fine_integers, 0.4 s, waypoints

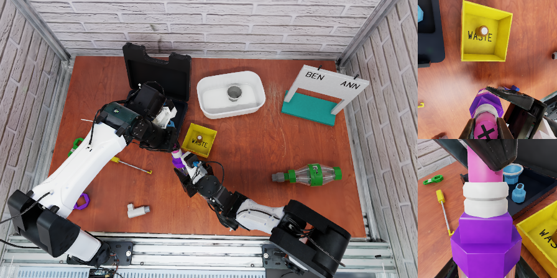R 267 50 95, 64 67 -38, 68 -72 -14, 46. L 309 77 175, 2 -41 -91, -17 -90 40, 21. Camera 67 -30 911, 34 0 -94, 2 -100 1
26675,5047,9549,-21309,-7304,-13457,4599,30876,7744,17494,27157,-2306,766,2086

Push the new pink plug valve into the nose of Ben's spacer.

26683,5040,9549,-21316,-7296,-13466,76,30599,7579,17011,27151,-2340,753,0
